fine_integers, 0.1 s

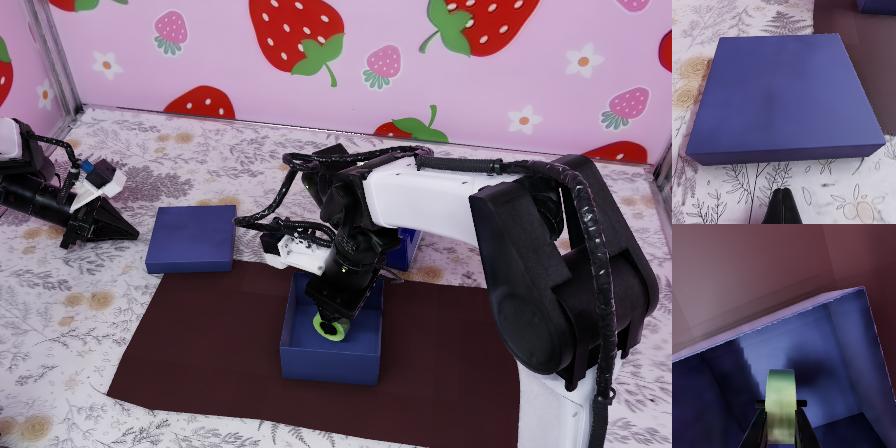R 268 -48 74, 6 23 -97, 96 -30 -1, 17. L 404 300 23, 13 -85 -50, -99 -16 1, 0. Camera -218 -131 714, 71 11 -70, 16 -99 1
26850,-4822,7417,-23947,-17625,-2785,1666,40361,29973,2328,17318,-14682,9841,0

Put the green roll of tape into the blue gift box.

26710,-4858,6121,-24024,-17582,-2723,112,40343,29969,2306,17319,-14668,9821,0
